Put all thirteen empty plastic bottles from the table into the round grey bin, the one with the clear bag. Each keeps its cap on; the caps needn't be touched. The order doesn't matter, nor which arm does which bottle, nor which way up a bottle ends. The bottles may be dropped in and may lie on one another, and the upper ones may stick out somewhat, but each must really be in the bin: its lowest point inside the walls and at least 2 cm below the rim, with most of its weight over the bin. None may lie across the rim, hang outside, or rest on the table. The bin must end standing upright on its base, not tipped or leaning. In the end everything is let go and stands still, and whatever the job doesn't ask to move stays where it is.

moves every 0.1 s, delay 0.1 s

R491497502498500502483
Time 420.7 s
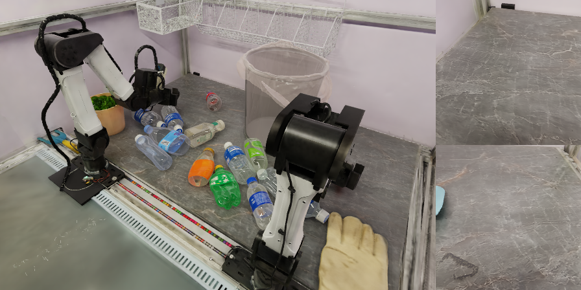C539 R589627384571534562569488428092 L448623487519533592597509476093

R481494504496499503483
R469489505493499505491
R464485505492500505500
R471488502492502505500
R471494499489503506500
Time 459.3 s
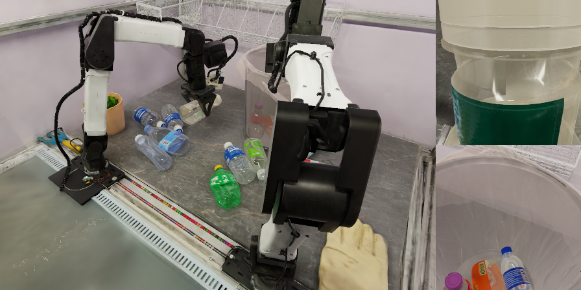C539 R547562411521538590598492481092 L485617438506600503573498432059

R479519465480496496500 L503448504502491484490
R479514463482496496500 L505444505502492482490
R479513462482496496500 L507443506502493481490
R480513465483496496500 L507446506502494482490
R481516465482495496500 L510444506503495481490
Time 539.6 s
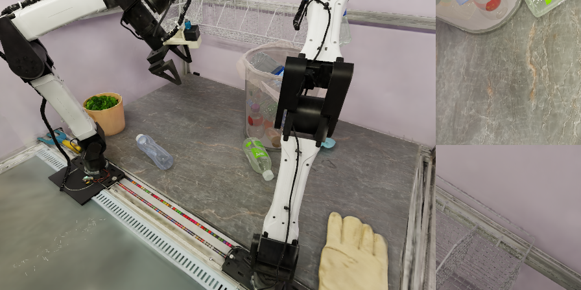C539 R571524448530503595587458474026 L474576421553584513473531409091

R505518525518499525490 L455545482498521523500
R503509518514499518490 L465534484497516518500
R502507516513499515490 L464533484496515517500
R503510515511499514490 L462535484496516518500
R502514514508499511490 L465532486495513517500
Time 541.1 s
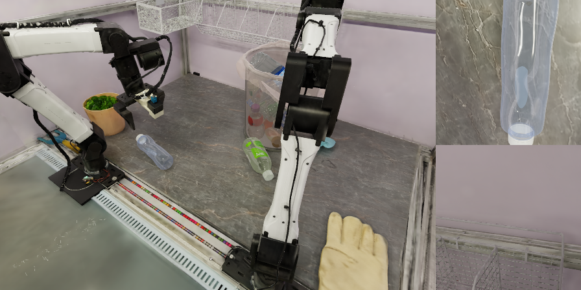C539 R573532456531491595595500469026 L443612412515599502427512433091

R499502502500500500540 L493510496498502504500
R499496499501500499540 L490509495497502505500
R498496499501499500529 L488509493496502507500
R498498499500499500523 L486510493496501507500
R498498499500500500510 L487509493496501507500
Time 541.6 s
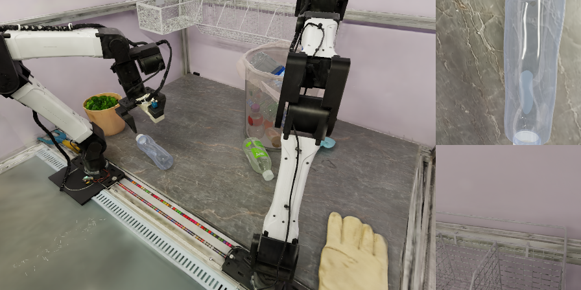C539 R574534458531491595595500469087 L444614413517599503426515434091

R499499499 L489507494496501506500
R499499499 L493503495497500504500
R499499499 L496502497
R496496487 L498501497
R492494476
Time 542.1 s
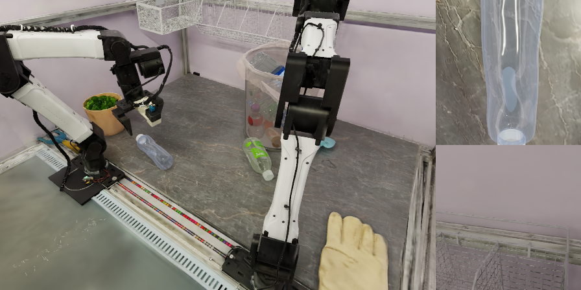C539 R573534458530492595595500470091 L441616411511599500425509435091

R486493462496500501500
R481482452495499500500
R479476449494499500500
R478484450490498501500
R478500454485498502500
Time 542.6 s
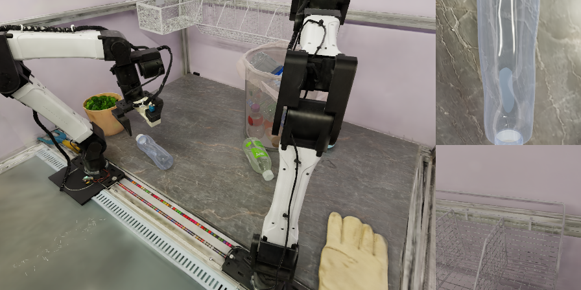C539 R568534445529499596596500471091 L441616411511599499425508435091

R480516461482498503500
R479525462478497504500
R479528460477497505500
R481524462479497504500
R479519459479497504500
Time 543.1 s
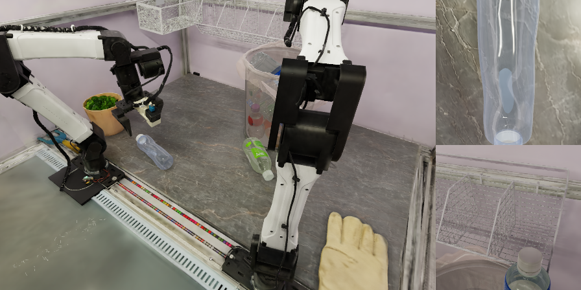C539 R560536431526519595596499473091 L441616411511599499425508435091

R478516456479497504500
R479511460482497503500
R479509458483497503500
R481508459484498503500
R483508462485498503500
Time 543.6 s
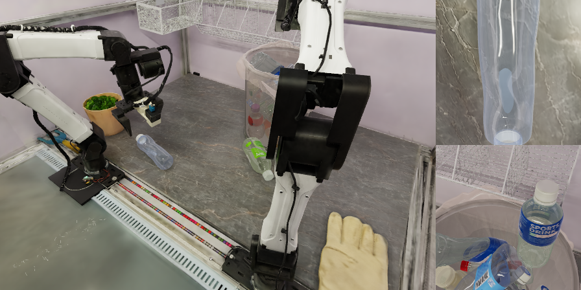C539 R552542419521541589597500477091 L441616411511599499425508434091

R486506466487498502500
R489506470489499502500
R491504473491499501500
R492502476492499501500
R493499478494500501500
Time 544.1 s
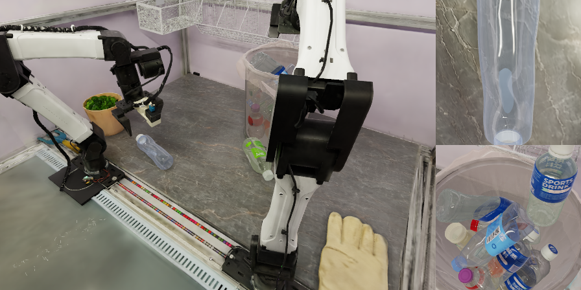C539 R548546411517554583598500480091 L441616411511599499425508434091

R494497480495500501500
R494499482495500501500
R495499482495500501500
R496499484496500501500
R497498487497501500500
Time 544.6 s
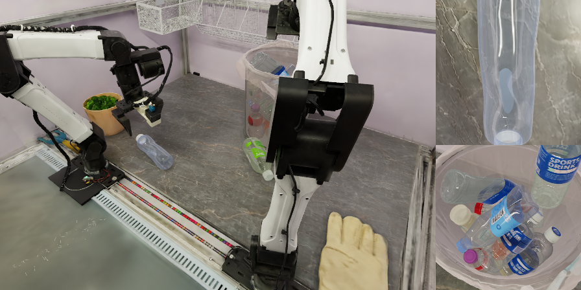C539 R545546407515559579598501481091 L441616411511599499425508434091

R498498489
R499496490
R500495491
R501494491
R501494491
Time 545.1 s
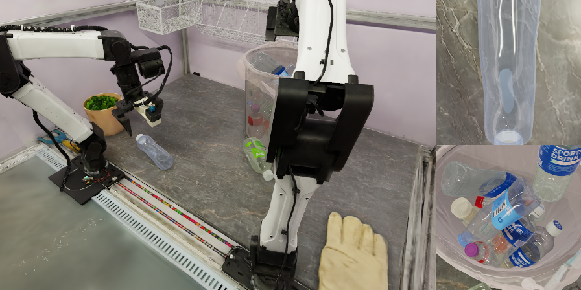C539 R545547406515561578598500481091 L441616411511599499425508434091

R500494493
R500496495
R500498497
hold
hold
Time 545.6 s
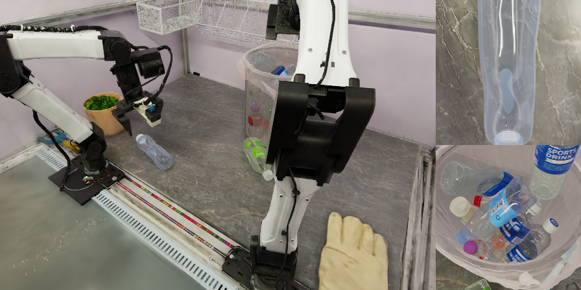C539 R545545403516560578598500480091 L441616411511599499425508434091

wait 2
R498509499498498500500 L502513500
R497516497497497500500 L504526500
R494529494494496499500 L506537500
R492537493493494498500 L510538501502501498500
R491541494493493497500 L514538502503501497500
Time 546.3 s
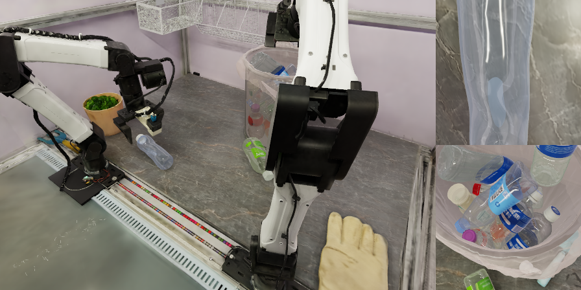C539 R544551401515564575598499481091 L440625410508600498425504434091

R491541495493492497500 L515539504503500496500
R493530499496493498500 L514529505503499496500
R493530499496493498500 L514525506503499495500
R492535498496492498500 L514523506504500495500
R492531497496493498500 L511518505503500496500
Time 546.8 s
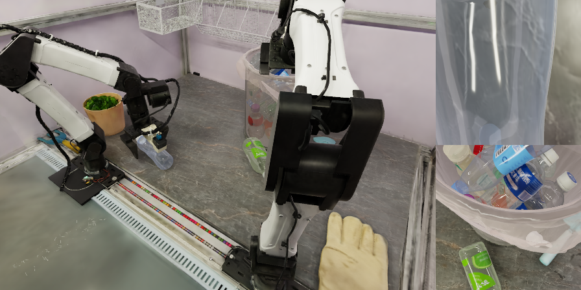C539 R541565397512571569599496487091 L442639409508600497424505435091

R491533496495493498500 L509513504503500497500
R490534497496492498500 L509508505503500497500
R492531497496493498500 L507505504503500498500
R492535495495493499500 L503504503
R491536495495492499500 L502501503
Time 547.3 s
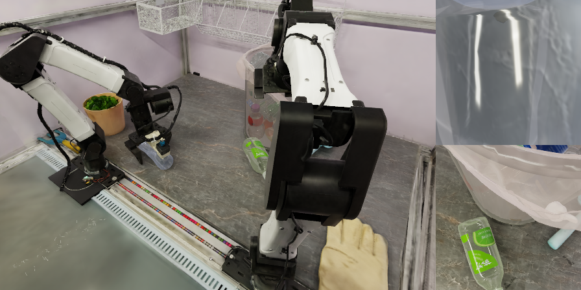C539 R538578393509576564600493493091 L444645410511599498424507435091

R492533495496493499500 L501500503
R491536494495492499500 L500500503
R490537494496492499500 L500500503
R491533495496493500500 L500500502
R490536493497493500500 L500500501501500500460
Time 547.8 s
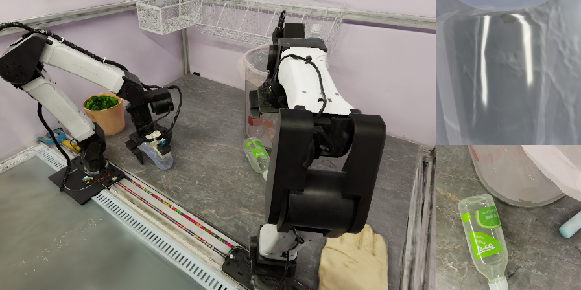C539 R536591389507580559600492500091 L445645410511599499424508435091

R490537493498493499500 L500500501500500500460
R491533492498493499500 L500500501500500500460
R491534491499493499500 L500500500500500500460
R492535491502493499500 L500500500500500500460
R492532491501494499500 L500500500500500500460
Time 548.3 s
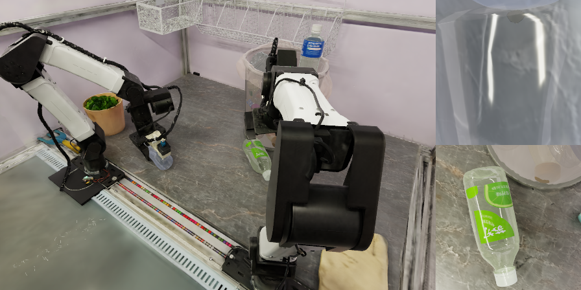C539 R533603385505582557599490506091 L445645410511599500424509435046

R492533490504494499500 L499488500500500500460
R492533491509495498500 L498476500
R493534496508496498500 L498462501
R495529506506497498500 L501451502
R499518517505498499500 L499454501
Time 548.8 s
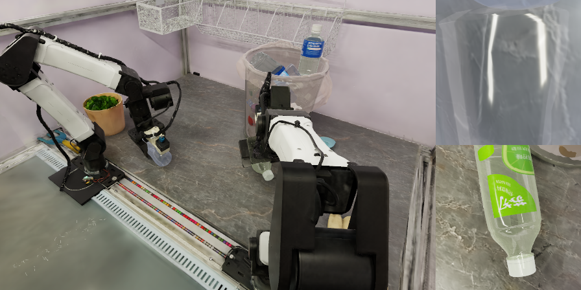C539 R530617379503579561599489510091 L445639411512599500425509435046

R500514513504498499500 L500459499498500501490
R500511506 L501465499498499501490
R500509502 L504468500
R500509500 L505473499497499500490
R500511499 L503481498497499500490
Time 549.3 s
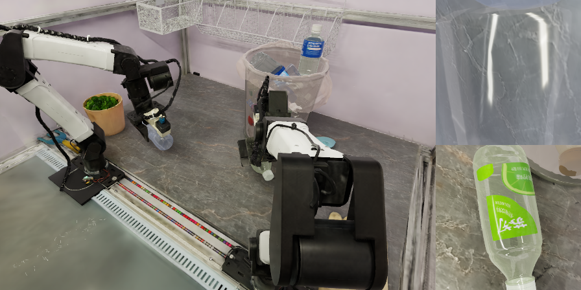C539 R530618383503575566599487510091 L447625412514599501425511435046

R500511498497499500500 L503483498497499499490
R500511497497499500500 L504484498497499498490
R500507498 L506483498498499498490
R500504499 L508484499498498497490
L507485498498498497490
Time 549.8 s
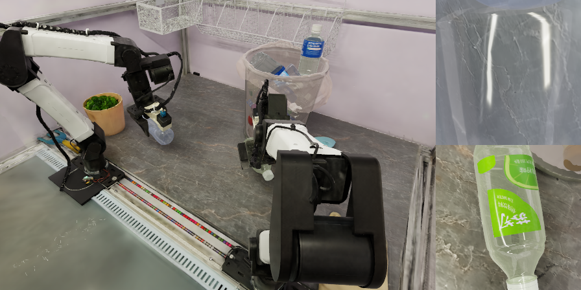C539 R530620383503576565599487511091 L448620412513599501425511435046

L507485498497499497490
L507484498497499497490
L506487498497499497490
L505490497498500497490
L503492497498500498490
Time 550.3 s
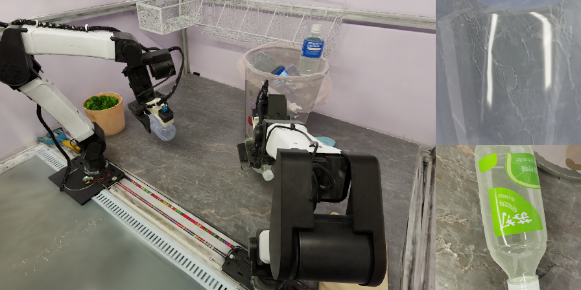C539 R530621383503577564598487511091 L450617413514599501426511434046

L504492497498499498490
L504492498498499498490
L504492498498499497490
L504494498498500497490
L502496498
L501497499
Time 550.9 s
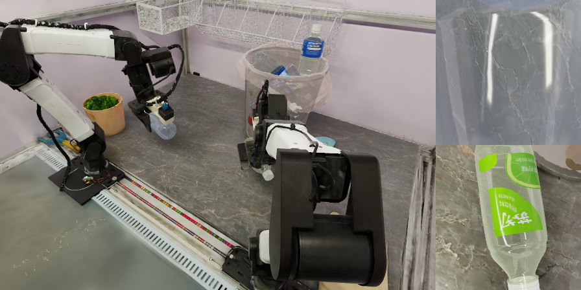C539 R530621383503577564599487511091 L450616412515599499426511433046

L500498500
hold
hold
hold
hold
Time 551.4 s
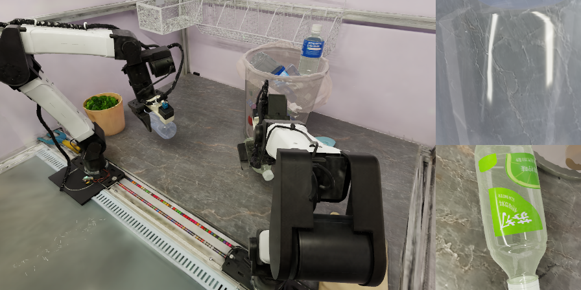C539 R530621383503577564599487511091 L451615412516599499427511433046

hold
hold
hold
R504508509497495496495 L507490501501499497490
R507516517494491492495 L515479502501498494490
R508519522493488490500 L523467504501496490490
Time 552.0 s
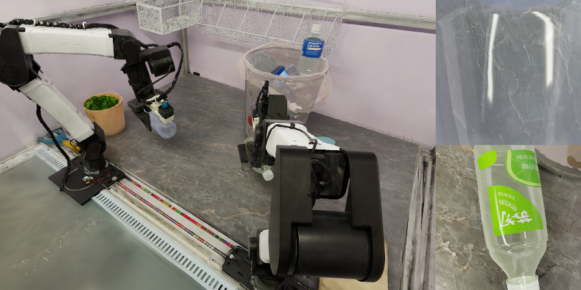C539 R531623383503579562598486513089 L451614412518598499427513433046

R506512524496487490500 L527462504501494489490
R505506524498488491500 L526464503500494490490
R504509524501491493500 L526466501499494490490
R503515524502494496500 L527467501498493490490
R503520523502497498500 L528465501498493489490
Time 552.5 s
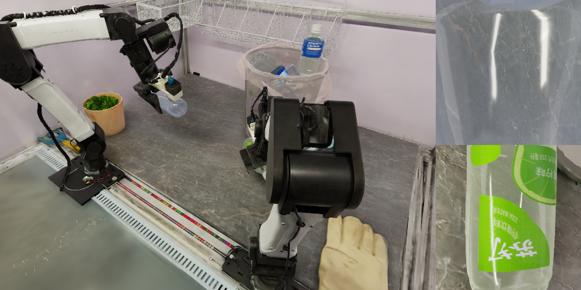C539 R533632390503584554594479527087 L461599415533594504434526429046

R502514518503498499500 L521476501498494492490
R501511516503499499500 L522476501498494492490
R501509516504499499500 L524473501498494491490
R500513515 L531465502499494488490
R500511511 L525473502499495490490
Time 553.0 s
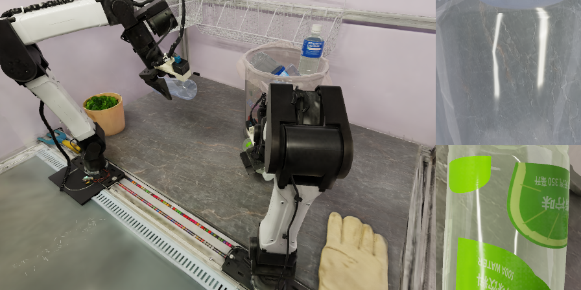C539 R534639396503584555593477529087 L469587416544590506443533425046

R500506509 L525473502499494490490
R500503507 L528471503498493489490
R499504506 L534463504499493486490
R499504504 L527471503499494489490
R499503503 L528470504499494488490
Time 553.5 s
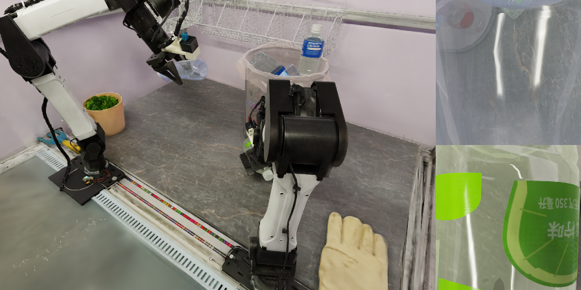C539 R534641399503583556593477529087 L477576417554584508452539421046

R499503501 L531468505499493487490
R499503500 L537461506499492485490
R499503499 L531469505499493487490
R498504499 L532468507499492486490
R498505499 L533467508499491485490
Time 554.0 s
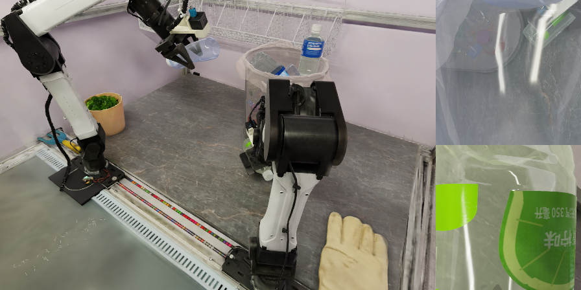C539 R534641400503582557593476529087 L485565417563577510461542418046

R497506499 L539459509499491483490
R499506498 L533466508500492485490
R499506497498501500484 L534465509499491484490
R499506496497501500484 L535465509499491484490
R499505496497501500492 L541458510498490481490
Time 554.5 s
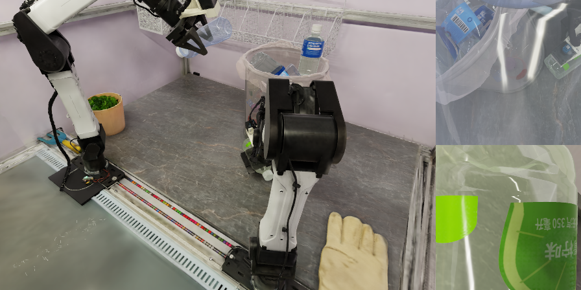C539 R534642401503582558593477529076 L494555419571569513473543414046

R500504496 L534466509499492484490
R500504496 L535466509498491483490
R500504496 L538464510497490482490
R500504496 L542461510497490480490
R500504496498501500460 L546461511496489478490
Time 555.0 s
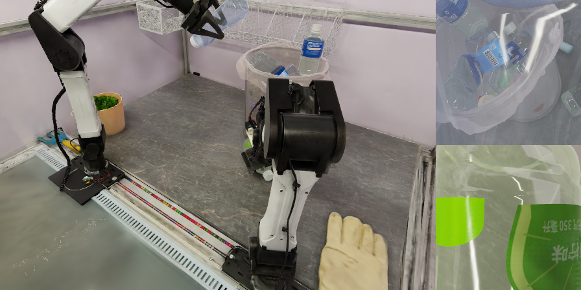C539 R534642401503582557593477529072 L505545421579559516486543411046

R500504496498500500460 L548463512494489476490
R500503497499500500460 L543465511495490478490
R500503497499500500460 L546467512493490476490
R500503497499500500460 L549468512492490474490
R500503497 L542471510493491476490
